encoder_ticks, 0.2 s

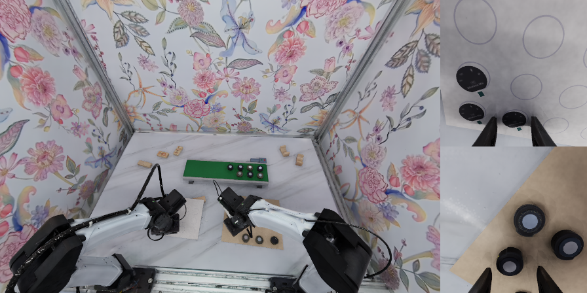R joints 48 96 53 -39 2 10, 204 -78 30, 12 11 -99, 63 -78 -1, 47. L joints -37 82 36 -41 -4 -46, 178 189 18, 10 2 -100, 18 -98 0, 37. Camera -44 -36 809, 65 4 -76, 6 -100 -1
2595,3136,2650,1609,2069,2158,47,1629,2977,2462,1580,2007,1522,37

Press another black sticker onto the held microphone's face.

2601,3178,2672,1607,2066,2151,47,1629,2977,2462,1580,2007,1522,37
